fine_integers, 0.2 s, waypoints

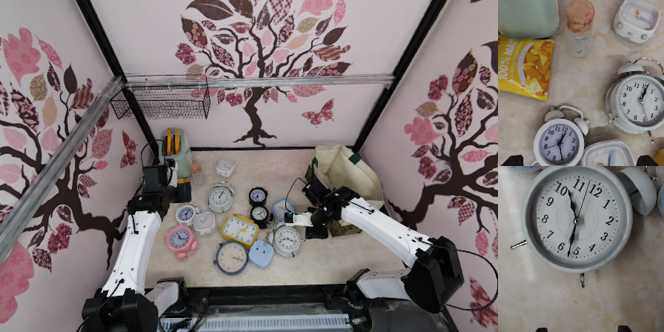R 196 -161 133, 2 18 -98, 99 -15 -1, 43. L 325 313 233, 68 -3 -74, 1 -100 4, 70. Camera -116 60 891, 64 -1 -77, -2 -100 -1
19612,-16131,13281,-22827,-19664,-2014,4348,32510,31278,23253,28944,317,11261,6956

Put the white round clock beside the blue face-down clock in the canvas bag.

19563,-15925,12772,-22215,-20480,-1779,4232,31728,32732,24912,29267,758,11712,7024
